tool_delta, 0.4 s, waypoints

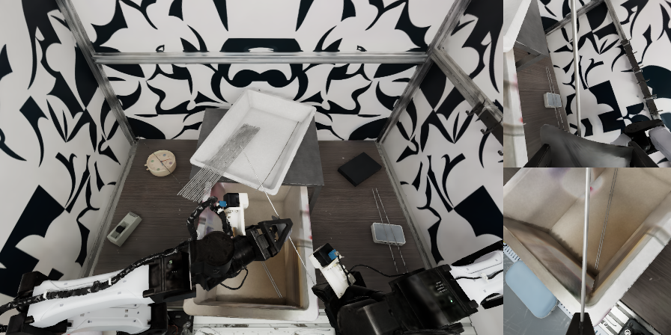R 154 619 139, -49 78 39, 76 17 63, 2. L 68 540 252, 79 16 59, 39 -88 -28, 61. Camera 903, 1 79 61, 100 -1 0

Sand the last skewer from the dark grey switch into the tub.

R501500500500500499498 L490495504501496499495
